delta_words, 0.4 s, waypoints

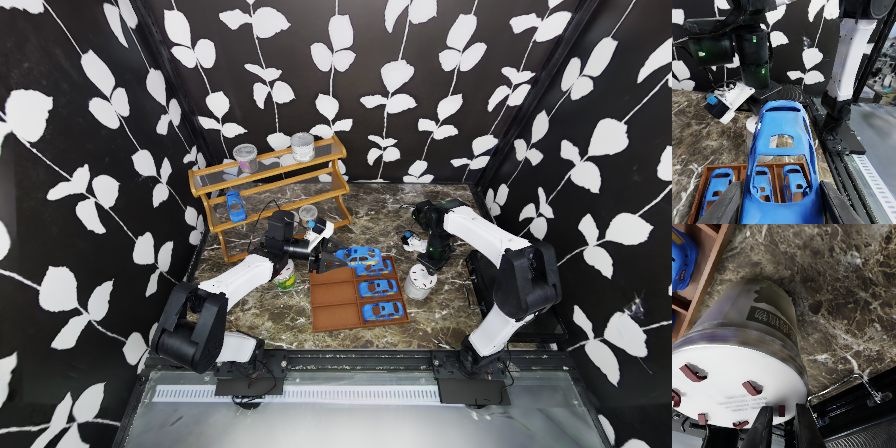R 308 760 405, 14 98 -15, 74 0 67, 16. L 26 640 385, 99 11 -10, -8 -16 -98, 50. Camera 873, 1 79 61, 100 -1 0

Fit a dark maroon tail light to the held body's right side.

R right 0 tipaway 0 close 11 L right 0 tipaway 0 close 42
